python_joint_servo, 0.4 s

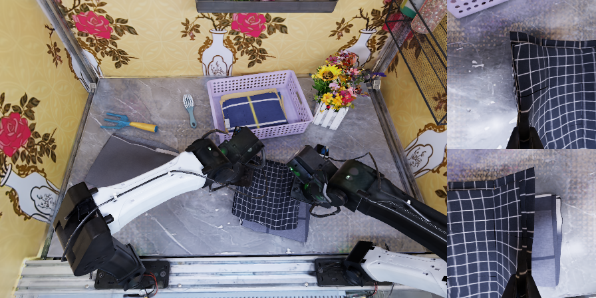R joints 46 66 54 -61 11 60, 190 -163 141, 35 5 -94, -28 -95 -16, 9. L joints -54 93 76 -49 -5 -39, 236 2 153, 32 -28 -90, -28 -94 19, 9. Camera -86 44 839, 51 0 -86, -1 -100 -1
right.servo_j([0.796, 1.160, 0.950, -1.065, 0.190, 1.048])
right.gripper.move(0.009)
left.servo_j([-0.943, 1.617, 1.325, -0.854, -0.087, -0.681])
left.gripper.move(0.009)

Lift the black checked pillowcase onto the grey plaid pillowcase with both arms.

right.servo_j([0.688, 1.010, 0.762, -0.965, 0.139, 0.878])
right.gripper.move(0.000)
left.servo_j([-1.046, 1.721, 1.365, -0.842, -0.141, -0.849])
left.gripper.move(0.000)
